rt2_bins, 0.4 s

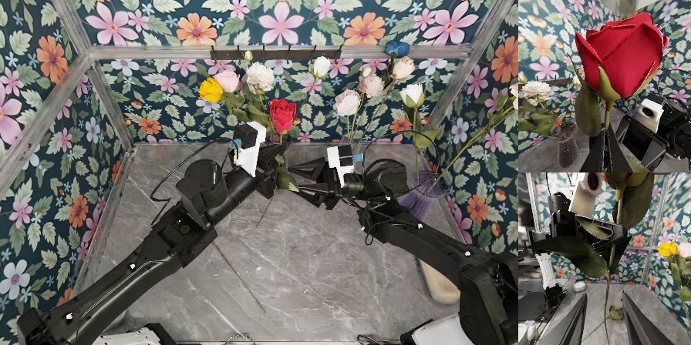R 289 -14 365, 3 98 17, 100 -4 6, 46. L 300 22 447, 70 -71 12, -72 -70 6, 4. Camera -119 61 886, 63 0 -77, 0 -100 0

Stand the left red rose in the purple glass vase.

0 129 140 130 128 128 128 129 128 128 128 129 129 127 255
